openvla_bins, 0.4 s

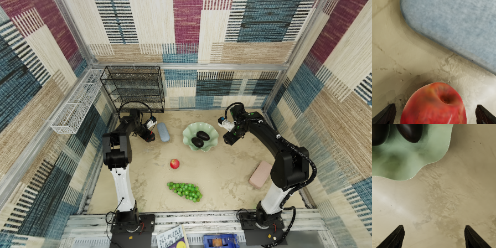R 252 81 890, -10 42 90, 75 -57 35, 66. L -245 76 1039, 28 37 89, 75 49 -44, 86. Camera 882, 0 -63 -77

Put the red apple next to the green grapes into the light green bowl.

128 128 128 128 128 128 184 128 128 128 127 128 128 224
